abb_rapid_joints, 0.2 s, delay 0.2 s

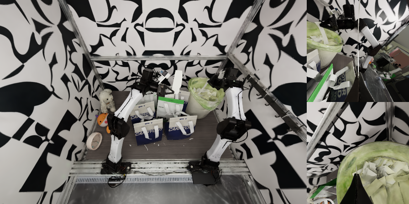R joints -14 111 125 -51 -19 29, 523 -384 347, 81 13 -58, -27 -78 -56, 0. L joints -27 121 132 -34 76 -11, 354 -69 405, -28 -95 -10, -80 17 58, 0. Camera -118 61 893, 63 -2 -78, -1 -100 1
T_ROB_R: MoveAbsJ [-14.3,111.2,125.1,-51.2,-19.1,29.2], vmax, fine, tool0;
T_ROB_R: g_MoveTo 0.0;
T_ROB_L: MoveAbsJ [-27.3,121.3,131.7,-34.1,76.5,-11.1], vmax, fine, tool0;
T_ROB_L: g_MoveTo 0.2;

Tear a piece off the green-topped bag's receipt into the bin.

T_ROB_R: MoveAbsJ [-14.9,110.5,123.0,-49.3,-20.4,27.9], vmax, fine, tool0;
T_ROB_L: g_MoveTo 0.0;
